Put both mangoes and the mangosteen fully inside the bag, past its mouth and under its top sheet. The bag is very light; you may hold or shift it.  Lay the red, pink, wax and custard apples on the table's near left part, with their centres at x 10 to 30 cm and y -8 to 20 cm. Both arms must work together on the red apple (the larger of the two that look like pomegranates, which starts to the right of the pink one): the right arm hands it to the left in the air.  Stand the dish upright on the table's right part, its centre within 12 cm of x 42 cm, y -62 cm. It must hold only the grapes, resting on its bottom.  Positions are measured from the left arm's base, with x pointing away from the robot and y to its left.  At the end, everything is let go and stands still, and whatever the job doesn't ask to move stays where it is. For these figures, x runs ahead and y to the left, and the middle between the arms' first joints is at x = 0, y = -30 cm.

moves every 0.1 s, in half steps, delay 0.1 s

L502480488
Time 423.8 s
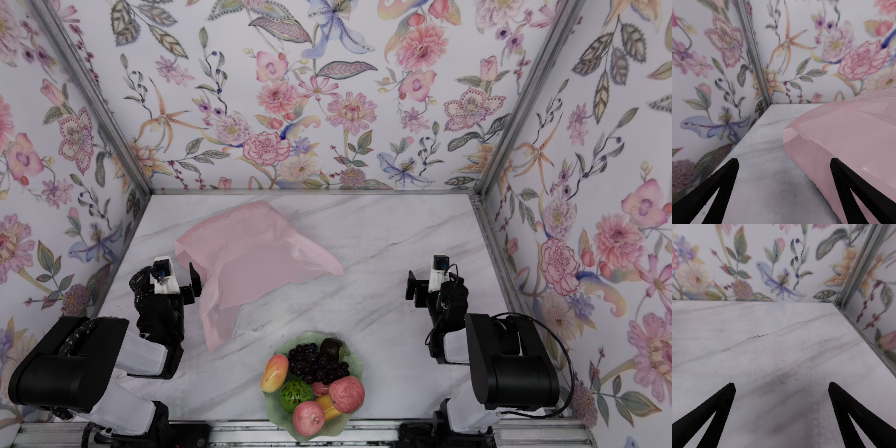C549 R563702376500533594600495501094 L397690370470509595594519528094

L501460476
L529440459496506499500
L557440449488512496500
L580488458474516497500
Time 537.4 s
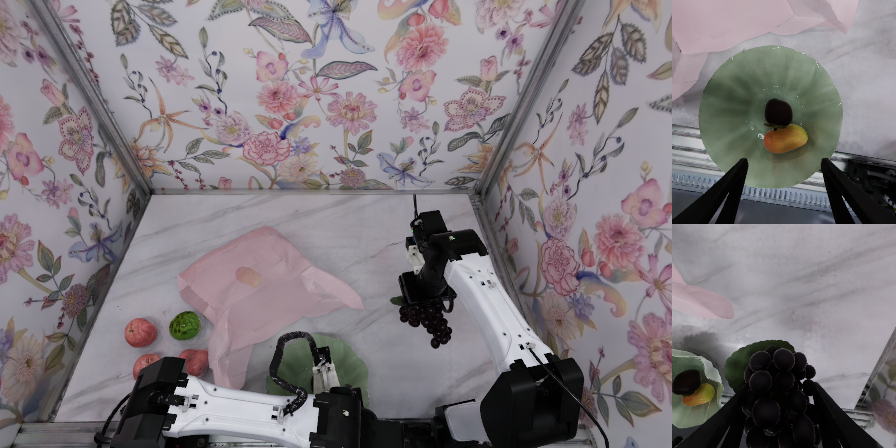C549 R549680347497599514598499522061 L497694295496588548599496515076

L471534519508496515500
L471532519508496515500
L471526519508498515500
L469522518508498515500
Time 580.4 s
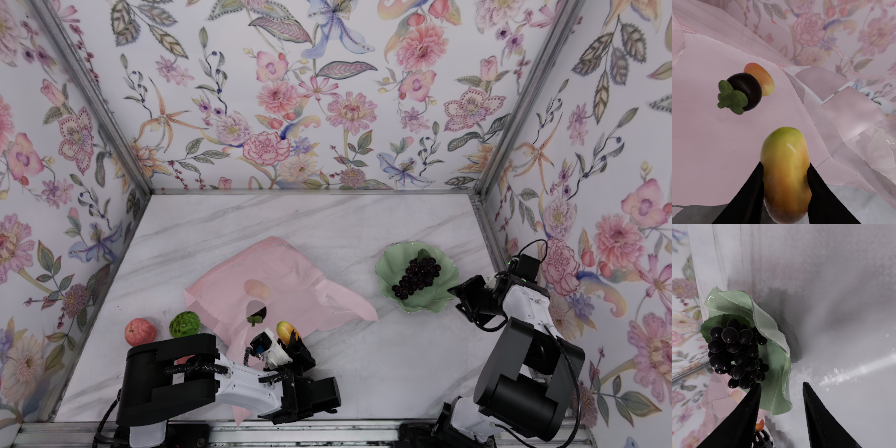C549 R580700360464579549548561437042 L471713338486529595583452527037

R508454457495492505500 L498506576493484493500
R501464460493492505500 L502506579491490493500
R498474466493494505500 L503506571491494493500
R495484475495494505500 L507506567491498493500
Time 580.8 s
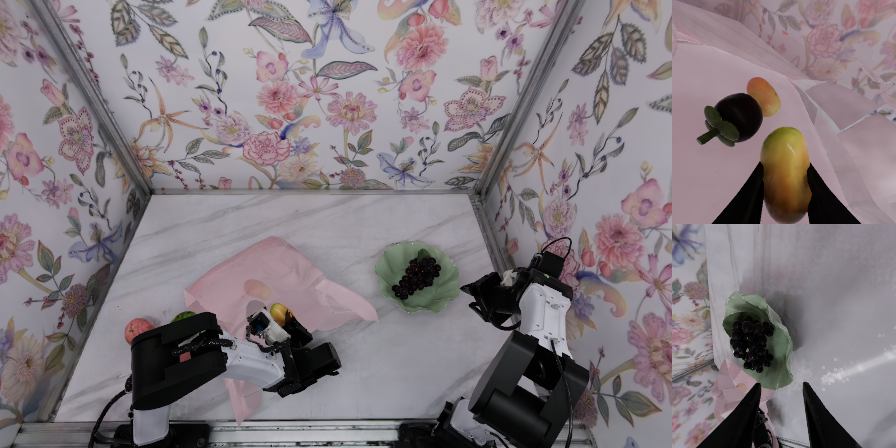C549 R583691355464579549549561437042 L467713350474529592580453538037

R492494483498494504500 L514506560493500491500
R493502489498496504500 L519506557493502489500
R495504493 L520504551495502489500
R497502496 L521502543495502489500
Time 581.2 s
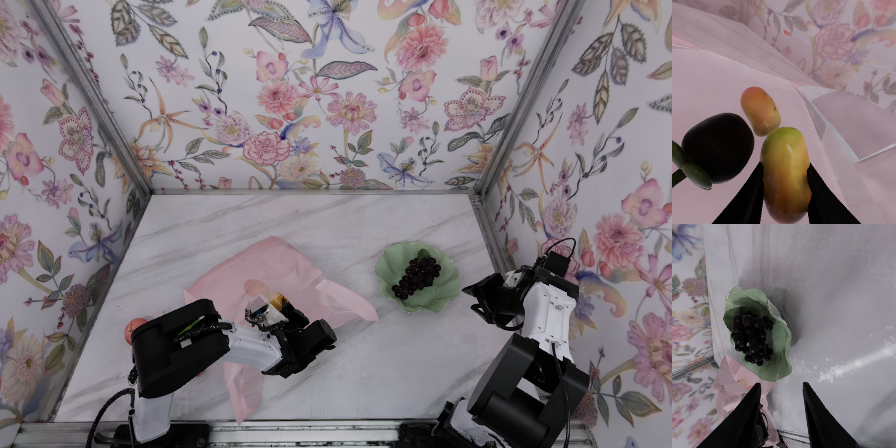C549 R583689353463580548549560437042 L464714359470531590578455542037

R497502496 L522504535495504489500
R498502498 L522504531497504490500
L520506529497506490500
L520506529497506490500
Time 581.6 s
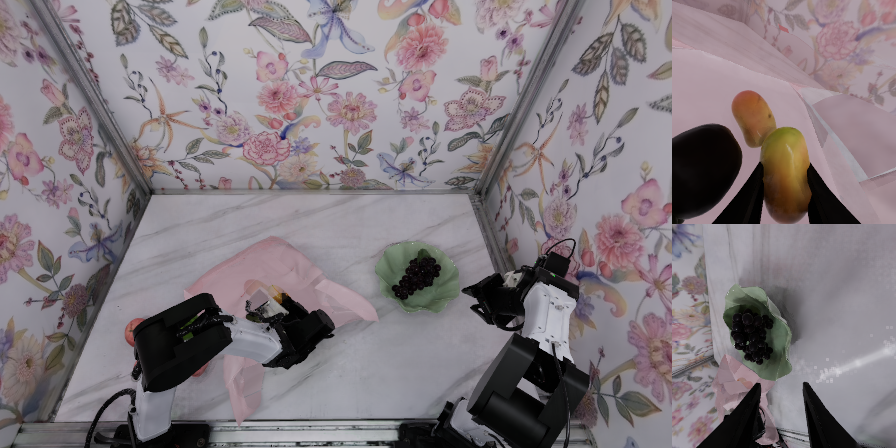C549 R583689353462580547549561437042 L463714363468532589578455544037

L519504529498506488500
L519504527498504488500
L520504521498506488500
L522504517497506490500
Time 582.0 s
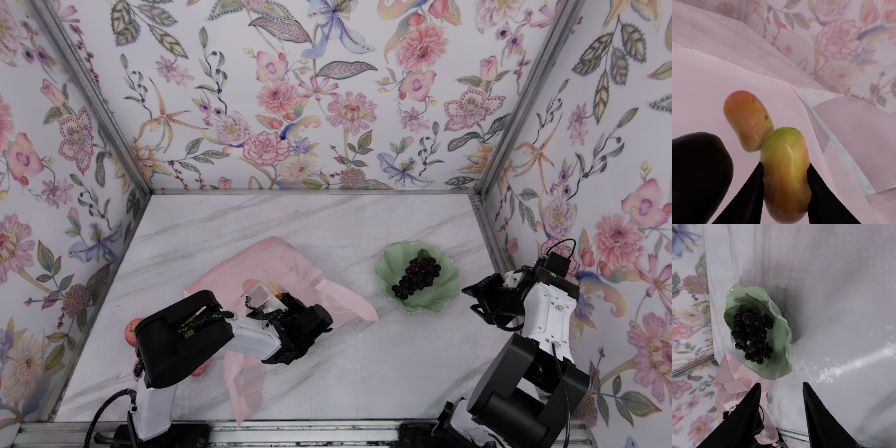C549 R583689353462579548549561438042 L463715365468532589578455544037

L523502513499506490526
L521502513499504490526
L521502511499504490516
L519504510497504490500
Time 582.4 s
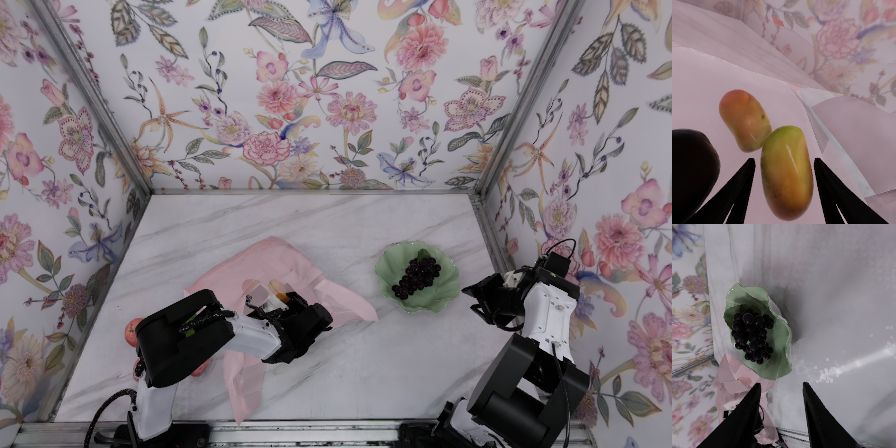C549 R583689353462579548549561438042 L463715366469532589578455543061

L517504510497504490500
L513504508497504492500
L510504503499502494500
L506502501
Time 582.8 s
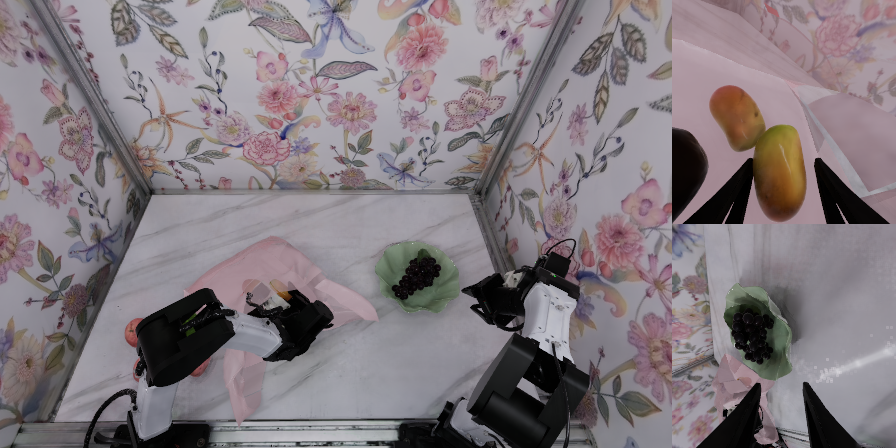C549 R583689353462579548549561438042 L465715367471534590577453543062

L504502501
hold
hold
hold
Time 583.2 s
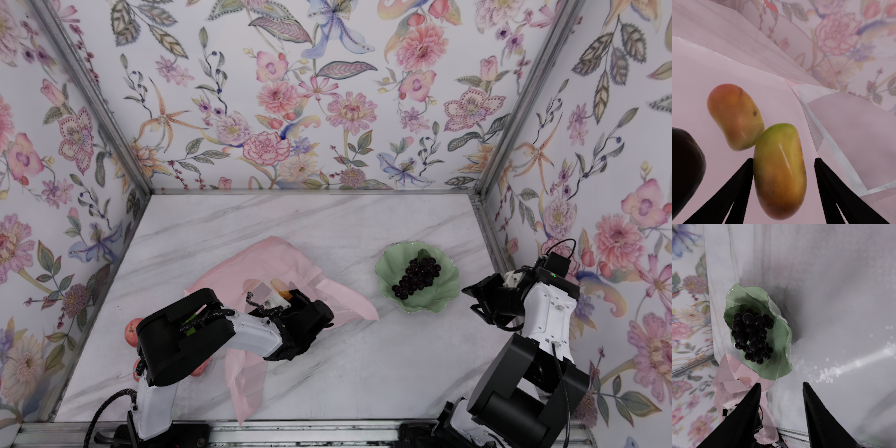C549 R583689353462579547549561438042 L466715367472534590577452543062

hold
L501492496
L501484494
L508484471502504500500
L515482447502506500500
L520480422504510502500
L516480405505510505500
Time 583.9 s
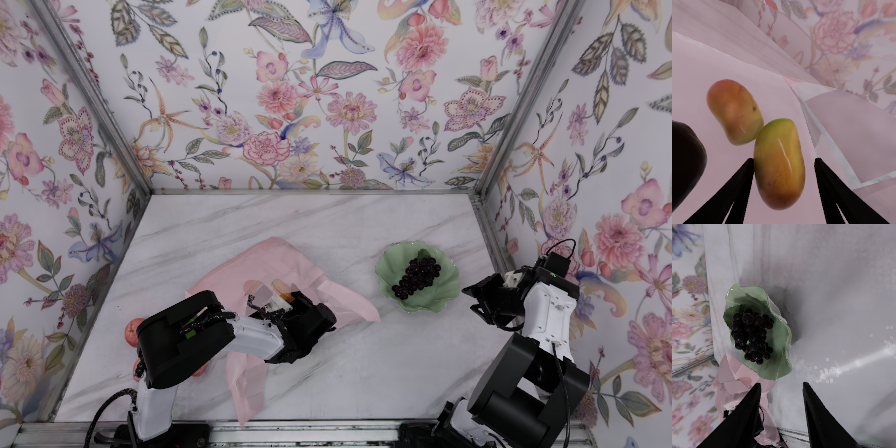C549 R583689353462579547549561438042 L469715364475535590577451541062

L501478415507506505500
L494476419509502507500
L490474418509502507500
L492474420511502507500
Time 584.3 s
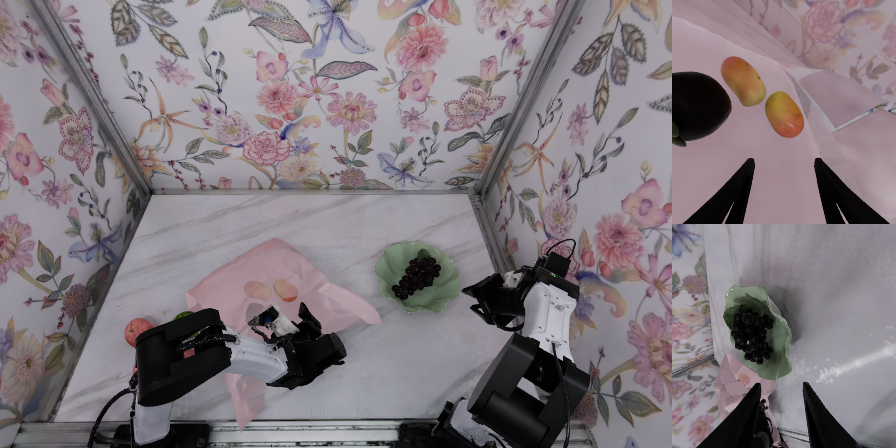C549 R583689353462579547549561438042 L474715350482535592579450535062

L494468421513510508500
L496462421515516506500
L489460442516514504500
L486454454509518511500
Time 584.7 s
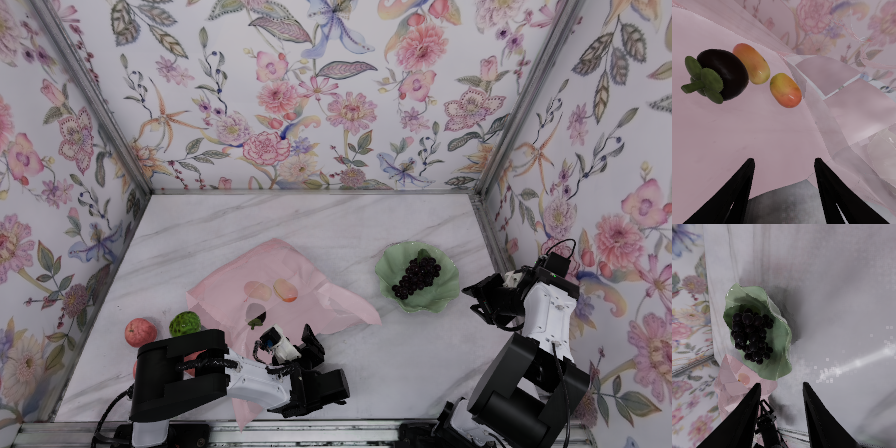C549 R583689353462579547549561438042 L477716337491535593582450527062

L484448464504524519500
L488444466494528528500
L496446465485534534500
L502452466481534542500
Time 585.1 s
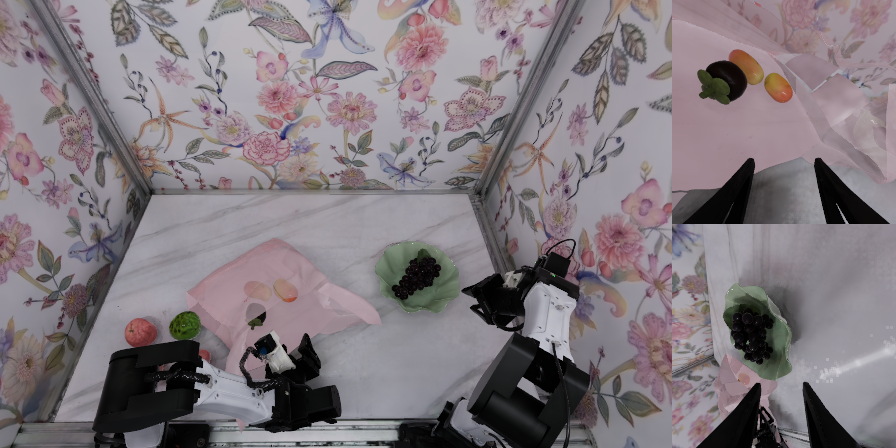C549 R583689353462579547549561437042 L477710331500536593586453518062

L494462467476536547500
L494466465475538551500
L497462463474538549500
L499458462474538547500
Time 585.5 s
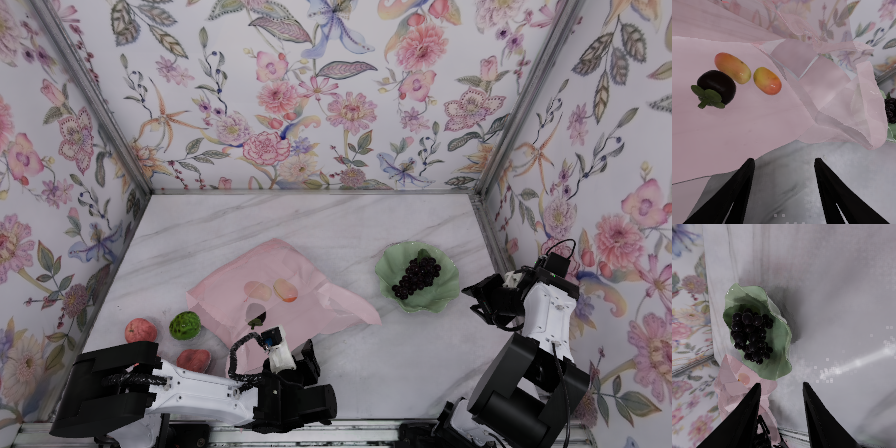C549 R583689353462579547549561437042 L478704327509549587595469508062

L497458461474538547500
L493462461474538547500
L491462461474538547500
L486468466477534541500
